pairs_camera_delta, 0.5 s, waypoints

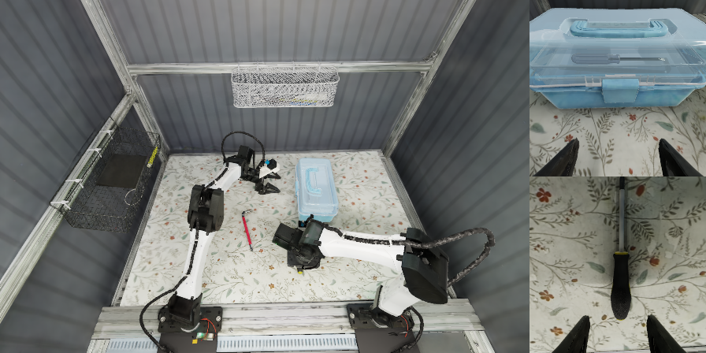R 125 293 813, 2 50 87, 100 4 -5, 48. L 54 32 999, 91 32 27, -7 76 -65, 70. Camera 884, -2 -63 -77

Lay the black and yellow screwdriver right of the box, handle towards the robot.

R: position x=+2 y=+19 z=+25 rotation rx=-0.1 ry=+0.3 rz=-0.1 grip=-1 | L: grip=+1
